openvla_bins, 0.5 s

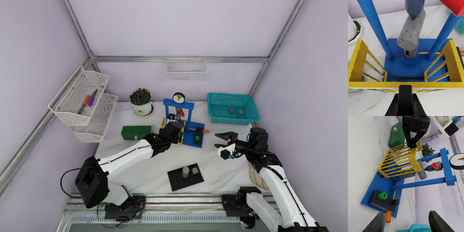R 219 123 722, -79 -17 58, -5 -94 -34, 56. L -15 87 806, 15 -18 97, 98 18 -12, 14. Camera 869, 0 -63 -77

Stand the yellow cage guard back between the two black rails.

128 128 128 128 128 128 157 130 127 139 127 128 129 0
